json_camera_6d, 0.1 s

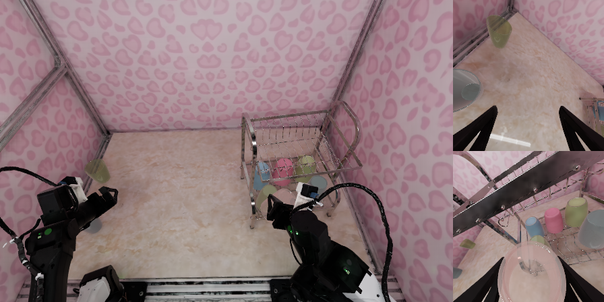R 168 149 698, -17 -48 86, 92 23 31, 74. L -404 162 764, 4 -16 99, 81 -58 -13, 93. Camera 875, -2 -64 -76
{"right": {"position": [0.168, 0.149, 0.698], "rotation": [0.344, -0.846, -0.407, 0.923, 0.226, 0.312], "gripper": 0.074}, "left": {"position": [-0.404, 0.162, 0.764], "rotation": [-0.590, -0.801, -0.103, 0.806, -0.578, -0.125], "gripper": 0.093}}

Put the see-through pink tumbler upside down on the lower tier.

{"right": {"position": [0.189, 0.161, 0.720], "rotation": [0.212, -0.879, -0.427, 0.968, 0.130, 0.212], "gripper": 0.033}, "left": {"position": [-0.436, 0.189, 0.766], "rotation": [-0.522, -0.851, -0.056, 0.849, -0.525, 0.065], "gripper": 0.094}}
